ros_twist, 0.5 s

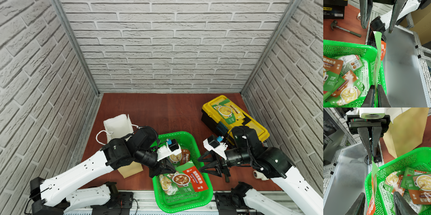R 80 -92 292, -7 90 -43, 93 -9 -36, 40. L 65 19 270, -20 -80 -57, -91 -7 42, 3. Camera -121 59 883, 63 1 -78, 1 -100 0

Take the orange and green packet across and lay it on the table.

right_twist: {linear: {x: 0.047, y: -0.076, z: -0.019}, angular: {x: -0.39, y: -0.18, z: -0.19}}
right_gripper: {position: 0.040}
left_twist: {linear: {x: 0.071, y: 0.027, z: 0.069}, angular: {x: 0.05, y: 0.12, z: 0.46}}
left_gripper: {position: 0.000}
